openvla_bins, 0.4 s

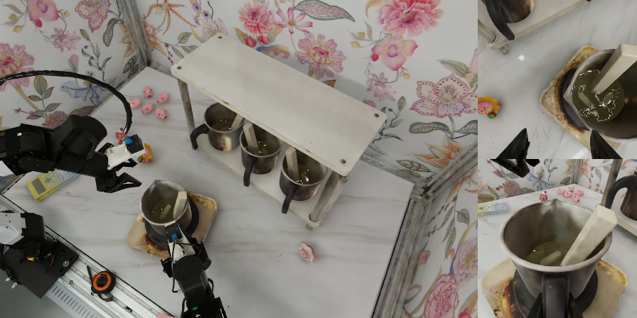R -155 185 774, -41 -56 72, 90 -36 24, 18. L -265 37 782, 55 24 80, 35 80 -49, 58. Camera 880, 0 -55 -84

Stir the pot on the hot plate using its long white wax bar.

128 128 128 128 128 128 0 150 146 102 116 121 163 140
